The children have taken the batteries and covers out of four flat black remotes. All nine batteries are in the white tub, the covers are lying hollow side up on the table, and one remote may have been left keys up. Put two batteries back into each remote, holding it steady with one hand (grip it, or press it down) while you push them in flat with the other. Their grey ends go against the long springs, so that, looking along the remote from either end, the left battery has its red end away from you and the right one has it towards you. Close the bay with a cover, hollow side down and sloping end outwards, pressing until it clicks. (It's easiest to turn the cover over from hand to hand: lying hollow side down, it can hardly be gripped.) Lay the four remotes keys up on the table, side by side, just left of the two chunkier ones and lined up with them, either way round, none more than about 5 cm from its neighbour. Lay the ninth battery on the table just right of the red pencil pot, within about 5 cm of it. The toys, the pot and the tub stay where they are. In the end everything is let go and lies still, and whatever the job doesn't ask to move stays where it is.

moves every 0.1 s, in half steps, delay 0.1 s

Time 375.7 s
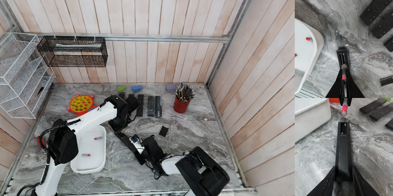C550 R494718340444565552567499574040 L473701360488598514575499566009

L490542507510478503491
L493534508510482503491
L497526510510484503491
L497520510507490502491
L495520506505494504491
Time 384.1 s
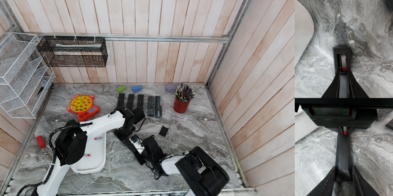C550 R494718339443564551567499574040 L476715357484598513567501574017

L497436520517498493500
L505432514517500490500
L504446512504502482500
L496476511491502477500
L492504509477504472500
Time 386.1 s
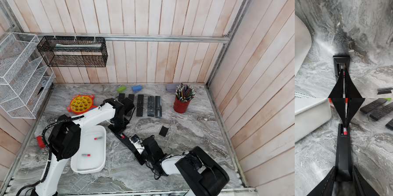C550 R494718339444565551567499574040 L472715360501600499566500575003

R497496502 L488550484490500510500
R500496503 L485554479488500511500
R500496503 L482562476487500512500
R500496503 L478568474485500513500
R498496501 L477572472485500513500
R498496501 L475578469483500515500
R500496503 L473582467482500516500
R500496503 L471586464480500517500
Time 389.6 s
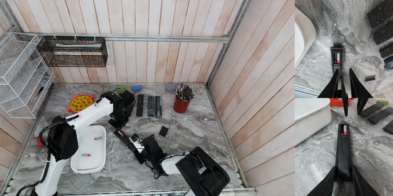C550 R493716340443563553567498574040 L474701363505600504559494580025

R503512490495498496490 L409436470492446503500
R504512492 L394452474494442502500
R504512492 L393466477496444501500
R502508493 L427476482498458501500
R501506494 L441482487500462500500
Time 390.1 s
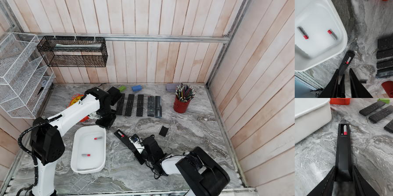C550 R494717340443564552567498575040 L458693358501600499533500594025

R499506496 L450484492503466498500
R500504497 L443484490502466499500
L453480497506472498500
L464482499506474498500
L472490499506478498500
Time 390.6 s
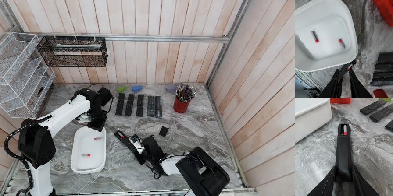C550 R494717340443564551566499575040 L449693356500600498516502599025

L472496499504478499500
L472496499504480499500
L474492502506480498500
L476490501506482498500
L476488501506482498500
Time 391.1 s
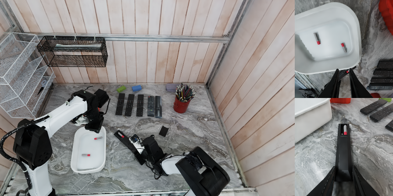C550 R494717339443564551566499575040 L445696355500600497508503600025

L478488501504484499500
L483488500504486499500
L487486502504490499500
L488486501504492499500
L488484501504492499500
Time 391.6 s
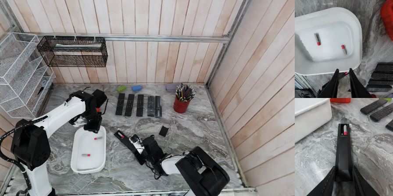C550 R494718339443565551566499575040 L443696355500600497503503600025

L490484500504492499500
L490484500504492499500
L490486500504494499500
L493490500
L494496499
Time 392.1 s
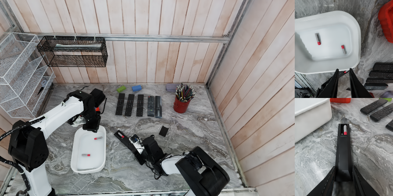C550 R494718339443565551566499575040 L442694355501600499500501600025

hold
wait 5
L496526498500504507500
L492548499500508510500
L489568498501512514500
L494572505503516515500
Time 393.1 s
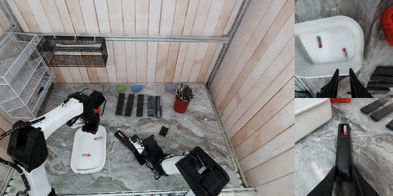C550 R494718339443565551566499575040 L439699353496600498500502600025

L500554510504514512500
L504554512503510508500
L508556511502508503500
L509564506500508503500
L511560504497508502500
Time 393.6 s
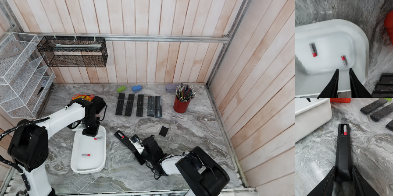C550 R494718339443565551566499575040 L437708354492600500502500600025

L512552506498508501500
L511540504498508501500
L510538503498506501500
L508538501497506502500
L507540500497506502500
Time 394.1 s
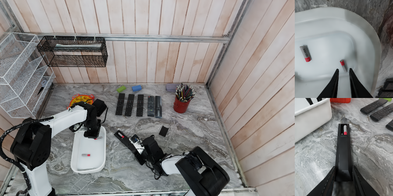C550 R494718339443565551566499575040 L438712355493600502502498600025

L508542497495506504500
L508540497495506504500
L507532500495506504500
L508528497497506502500
L508522497497506502500
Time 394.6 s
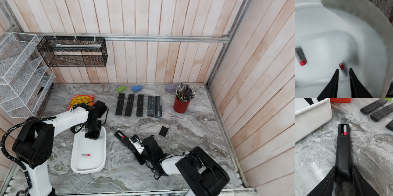C550 R494718339443565551566499575040 L438715355493600502502499600025

L506522495495506504500
L508520497495506504500
L508518497495506504500
L506516498497506502500
L506508501
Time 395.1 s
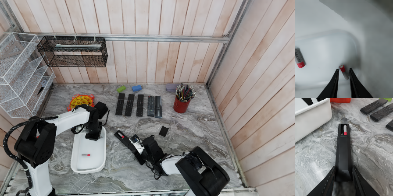C550 R494718339443565551566499575040 L438717354491600500504500600025

L505502504
L504502502
L504502502
L506502501
L506502501
L506502501
L504502502
L504500502
L504500502
hold
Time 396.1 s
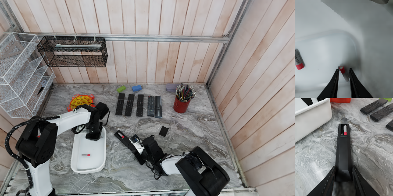C550 R494718339443565551566499575040 L438718355490599500505500600025

hold
hold
L503500500500500497474
L503500500499500498474
L503500500499500498490
L502500499499500498491
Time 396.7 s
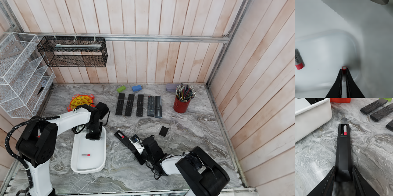C550 R494718339443565551566499575040 L438718355490600501506500600009

L500502497499500498491
L500502497499500498491
L500480497
L499458496
L500444497
L492436496
L486416491498506504491
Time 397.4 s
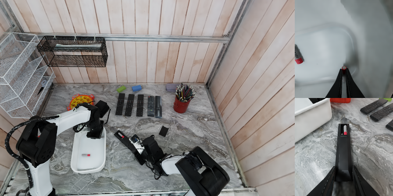C550 R494718339443565551566499575040 L441715356495600500506500600009

L481396487497514502491
L481388487498518501491
L498384487497524500491
L510388483496528498491
L514406482496528501491
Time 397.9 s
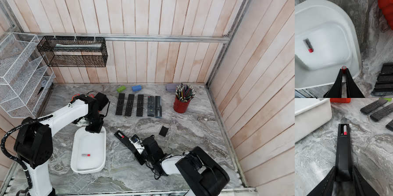C550 R494718339443565551566499575040 L445699358500600500518500598009

L529436479493530500491
L548464477490532503491
L553482481490530503491
L559490486491530502491
L559490489493528500491
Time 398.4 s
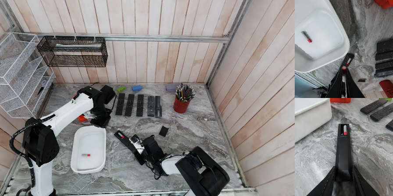C550 R494718339443565551566499575040 L457693358506600498538500592009

L555486494496526498491
L552506494496528498491
L547526493496530498491
L535532494497528500491
L520540497500524497491
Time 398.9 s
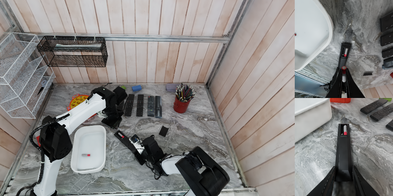C550 R494718339443565551566499575040 L470696358510599493554501584009

L508536504505520496491
L496536505505516496491
L494532505506512498491
L492524506506510498491
L492516506507508500491
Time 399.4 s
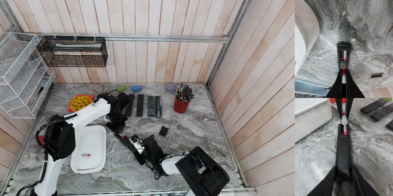C550 R494718339443565551566499575040 L473707357513599490565499576009

L492510506507504502491
L491508504505502504491
L488508504505500504491
L484512502504498505491
L484514499502498506491
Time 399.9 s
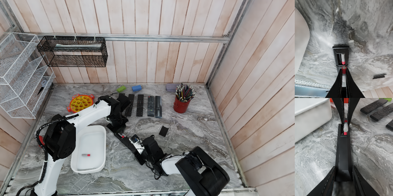C550 R494718339443565551566499575040 L474710358515598491567496574009

L486506501502498506491
L487500502502498506491
L483500500502496506491
L484500499503496508491
L483498500502496509491
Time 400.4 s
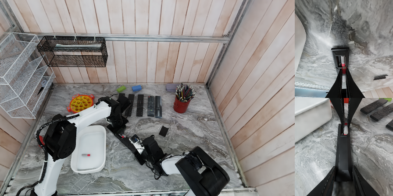C550 R494718339443565551566499575040 L474711358516598491567496574009

L483496500502496509491
L483494500502496509491
L484494499502498506491
L489494498
L492494499
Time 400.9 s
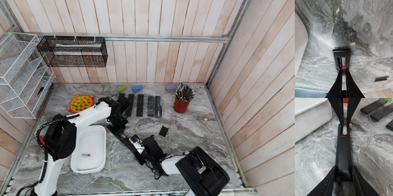C550 R494718339443565551566499575040 L474712358514599492567497574009

L494492499
L496492498
L497492500
L500492500
L501490502
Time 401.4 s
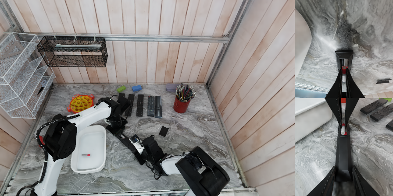C550 R494718339443565551566499575040 L472712357512599491567499574009

L502490503
L502490503
L502494503
hold
hold
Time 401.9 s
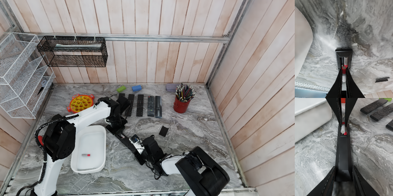C550 R494718339443565551566499575040 L472711357513599492567498574009

hold
L495504504499500498491
L490508507
L486512508496500498491
L488514507
L493518500496502501491
L498524497494504502491
L500526493494504502491
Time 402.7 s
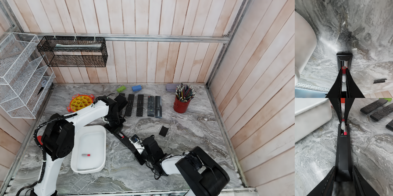C550 R494718339443565551566499575040 L470711359513599492565498576009

L500530493491504502491
L500530493491504502491
L500530493492504503491
L500530493492504503491
L500530493492504503491
L500530493492504503491
L500530493492504503491
L500528493494504502491
L501520494
L502508496
L503504498
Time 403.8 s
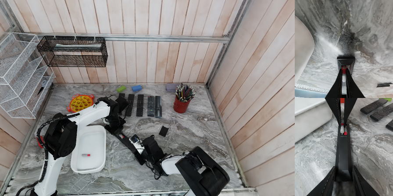C550 R494718339443565551566499575040 L470715359511599489566500575009

L502504499
hold
hold
hold
hold
hold
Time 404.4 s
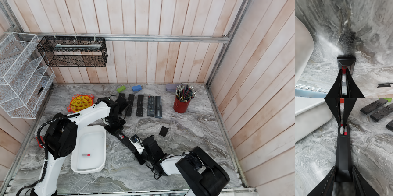C550 R494718339443565551566499575040 L470715358512599489566500575009

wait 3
L497502502
L492502506
L490502507
L492502509
L492502506
L492502506
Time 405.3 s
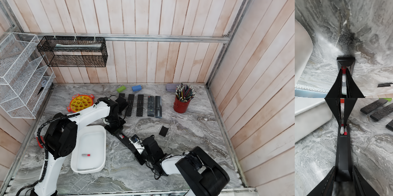C550 R494718339443565551566499575040 L470715359512599489567500574009

L492502506
L492502506
L495500506
L495500504
hold
hold
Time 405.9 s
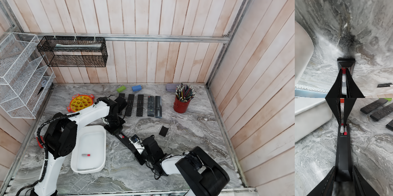C550 R494718339443565551566499575040 L469715359512599489566500575009

hold
L500500503500498500514
L501500502500500500508
L501498502500500500506
hold
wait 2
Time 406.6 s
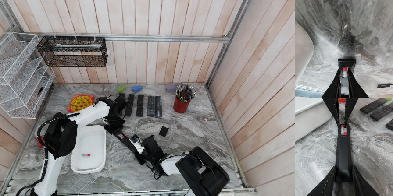C550 R494718339444565551566499575040 L469716359512599489566500575017

hold
L505468506506500495500
L507440510513500491500
L508428511516500488500
L515432504522498496500
L521442495525498504500
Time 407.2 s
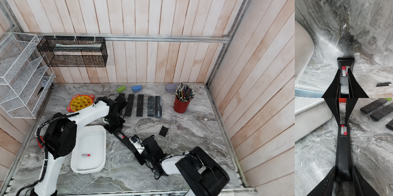C550 R494718339443565551566499575040 L469713360513599491566498575017

L527460485527498513500
L531476475523498518500
L522488479516498515500
L506494491512494509500
L496492501508494504489
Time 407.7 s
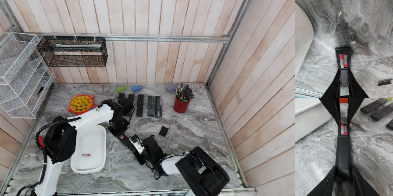C550 R494718339443565551566499575040 L474711356505600499568497573017

L492492503507494502489
L495488504506496501500
L497488502506496501500
L497488502506496501500
L497488502506496501500
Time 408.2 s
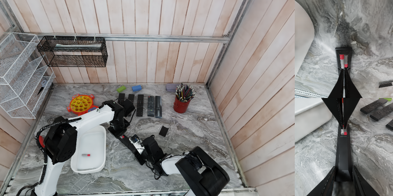C550 R494718339443565551566499575040 L474711356503600501567497574003

L496504498501498502500
L496518495498498504500
L495528494495500506500
L495538494493500508500
L493550488489500508500
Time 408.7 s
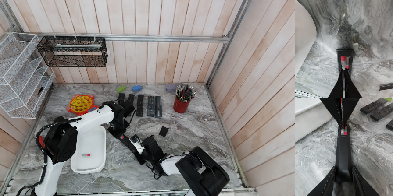C550 R494718339443565551566499575040 L473713356502600501566498575003

L491560484487500509500
L489560481487500509500
L486560478486500511500
L481566474484500512500
L480572473485500513500
L477578469483500515500
L476582468482500516500
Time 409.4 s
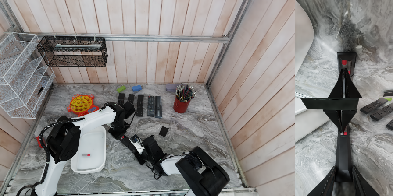C550 R494718339443565551566499575040 L472716356500600499566501575003

L474586465480502517500
L472592461479502518500
L470596460479502518500
L470596460479502518500
L472594461479502518500
L472592461479502518500
L472592461479502518500
L472592461479502518500
L472592461479502518500
L472592461479502518500
L472592461479502518500
L472592461479502518500
L479564471484500512500
L485536479490500507500
L489518486495500504500
L495494494500500500500
L501468502505500496500
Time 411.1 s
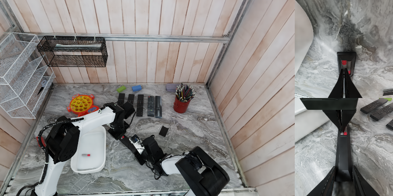C550 R494718339443565551566499575040 L472716356501600500566500575003

L508448507510500493500
R498500501500500500520 L508450507510500493500
R500500500500500500520 L506454505508500494500
R500502500500500500515 L505464504506500495500
R503506498 L504474502
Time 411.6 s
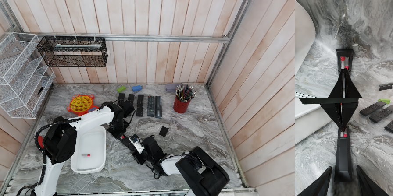C550 R494717340442563552566499575059 L473713357503600502566496575003

R504508495 L504476502
R504508495 L504476502
R515484484 L491466512
R530458473 L478460521
R530454470 L475466523
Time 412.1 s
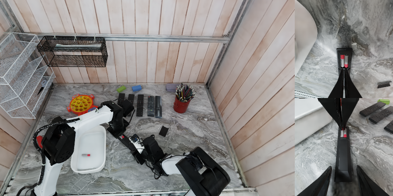C550 R494715340442563552566498575059 L473710357503600504565495576003

R533462468495500496500 L471474524
R537486463488500491500 L470478520
R538502460484500489500 L477470512499510488540
R532502466487500489500 L482462509499516476540
R526510471487500489500 L493460500500522463540
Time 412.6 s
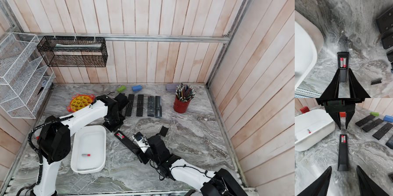C550 R498702337441559555566498575059 L467704362506600505564492576031

R522516476487500489500 L505464494500526453540
R533510491478506491500 L522474489502528449531
R545500504471514494500 L529478489502530446512
R549498519462522496500 L534478490506530444500
R541500522456526498500 L535472494509530441500
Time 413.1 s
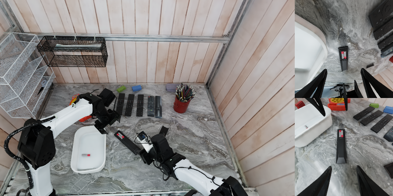C550 R504702336445566552570502572059 L464697360529596503568477570081

R537514517449530498500 L536468496512530439500
R539530513445532496500 L536464496514530438500
R542534509444534494500 L536462496515528437500
R543530511444536494500 L538460494517528435500
R541526512446538495500 L538456494520526436500
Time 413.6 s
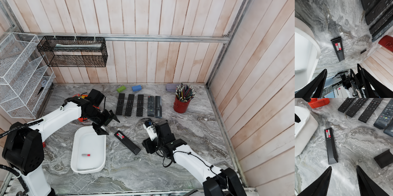C550 R511702345457579543584517552059 L466692357559581501564452560081

R541524512448540494500 L536454496521526435500
R543526508448542491500 L535450497523526433500
R545526507447544489500 L532448496525524432500
R549526509451546487500 L532446493527524433500
R552526506451548484500 L531442492529522431500
